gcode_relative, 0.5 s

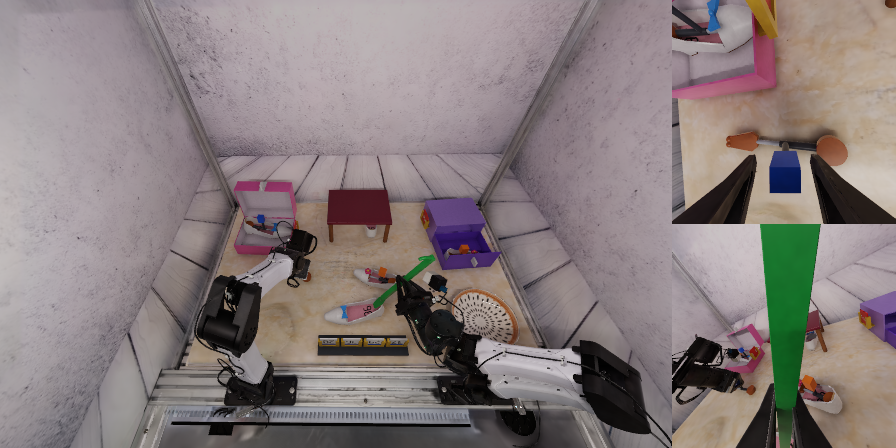R 240 -105 213, 96 29 -2, 25 -86 -44, 13. L 372 248 71, 45 22 -86, -9 -95 -29, 54. Camera -139 71 902, 65 2 -76, 0 -100 -2

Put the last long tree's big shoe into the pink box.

T1 G91 G1 X0.0 Y0.0 Z0.0 A0.0 B0.0 C0.0 S0.0
T2 G91 G1 X-0.6 Y-0.3 Z-0.1 A0.0 B0.1 C0.1 S0.0
